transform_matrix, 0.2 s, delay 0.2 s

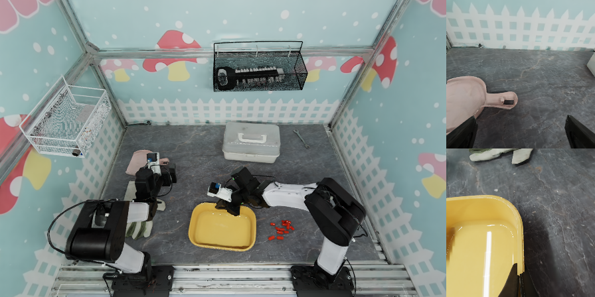R 241 52 58, 0 72 -70, 99 -12 -12, 3. L 393 287 111, 94 -5 -34, -3 -100 6, 89. Camera -117 39 879, 62 -1 -78, 0 -100 1
right matrix: 0.168 0.986 0.005 0.241 0.688 -0.120 0.716 0.052 0.706 -0.117 -0.698 0.058; gripper: 0.003
left matrix: 0.338 -0.034 0.941 0.393 0.048 -0.997 -0.053 0.287 0.940 0.063 -0.336 0.111; gripper: 0.089

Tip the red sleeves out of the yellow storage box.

right matrix: 0.163 0.987 -0.015 0.238 0.656 -0.097 0.749 0.058 0.737 -0.132 -0.663 0.053; gripper: 0.000
left matrix: 0.338 -0.034 0.941 0.393 0.048 -0.997 -0.053 0.287 0.940 0.063 -0.335 0.111
